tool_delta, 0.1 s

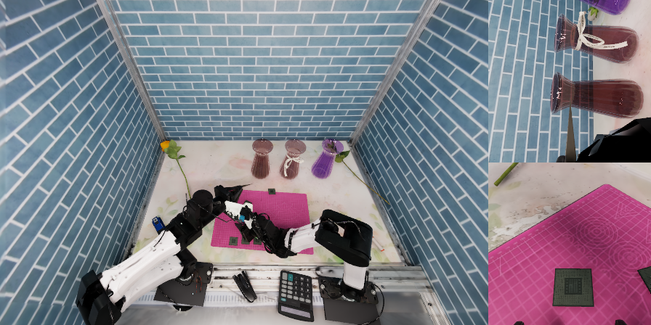R -12 842 366, -62 49 62, 71 0 71, 55. L -21 637 399, 67 19 72, 4 96 -28, 6. Camera 887, 0 77 64, 100 0 0

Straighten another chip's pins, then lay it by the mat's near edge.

R500500502500500500501 L500500500500500500494
